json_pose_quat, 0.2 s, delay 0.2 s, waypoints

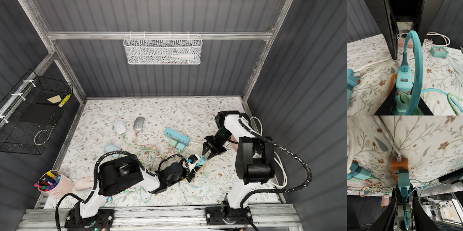R 244 -229 112, -28 43 -86, -85 -52 2, 33. L 223 -192 56, 50 -83 -26, -85 -52 0, 25. Camera -124 -63 885, 63 -1 -78, -2 -100 0
{"right": {"position": [0.244, -0.229, 0.112], "rotation": [0.125, -0.839, 0.473, 0.237], "gripper": 0.033}, "left": {"position": [0.223, -0.192, 0.056], "rotation": [0.299, 0.691, -0.389, 0.531], "gripper": 0.025}}

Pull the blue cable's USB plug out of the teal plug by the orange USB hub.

{"right": {"position": [0.249, -0.230, 0.113], "rotation": [0.122, -0.846, 0.469, 0.224], "gripper": 0.034}, "left": {"rotation": [0.299, 0.688, -0.391, 0.532], "gripper": 0.000}}
